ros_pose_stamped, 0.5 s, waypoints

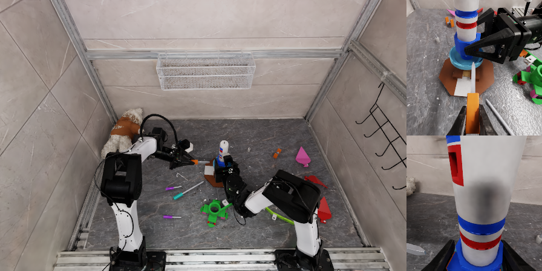R 377 -25 123, 98 18 -7, 18 -98 2, 54. L 373 115 123, -4 -89 -46, -100 3 3, 14. Camera -122 67 897, 64 -1 -77, -1 -100 0
right_pose: {position: {x: 0.3770, y: -0.0246, z: 0.1231}, orientation: {x: -0.727, y: -0.074, z: -0.680, w: 0.055}}
right_gripper: {position: 0.0543}
left_pose: {position: {x: 0.3732, y: 0.1147, z: 0.1229}, orientation: {x: 0.599, y: -0.608, z: 0.355, w: 0.383}}
left_gripper: {position: 0.0136}

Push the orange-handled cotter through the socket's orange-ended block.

right_pose: {position: {x: 0.3770, y: -0.0250, z: 0.1220}, orientation: {x: -0.728, y: -0.073, z: -0.680, w: 0.053}}
right_gripper: {position: 0.0739}
left_pose: {position: {x: 0.3732, y: 0.1148, z: 0.1229}, orientation: {x: 0.599, y: -0.608, z: 0.355, w: 0.382}}
left_gripper: {position: 0.0000}
